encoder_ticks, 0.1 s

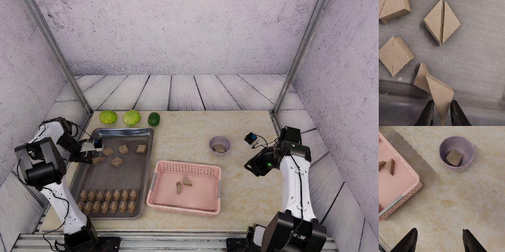R joints -19 70 64 -65 -29 -54, 266 -312 190, 43 37 -82, 64 -77 -1, 55. L joints 25 120 96 -73 16 103, 356 417 66, 1 -30 -95, -98 -21 5, 17. Camera -166 -79 887, 67 2 -74, 1 -100 -2
1833,2844,2774,1308,1720,1434,55,2328,3414,3137,1217,2233,3217,17

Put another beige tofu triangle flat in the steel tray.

1833,2844,2774,1308,1720,1434,55,2325,3415,3126,1214,2270,3225,15
